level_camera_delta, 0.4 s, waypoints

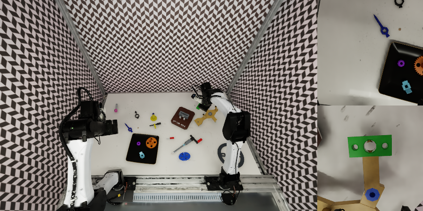R 334 770 606, 20 92 34, 60 -39 70, 52. L -271 575 317, -6 88 47, 99 -1 15, 92. Camera 881, -1 78 63, 100 2 0

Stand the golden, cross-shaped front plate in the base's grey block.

R497515514501498498499 L500500500
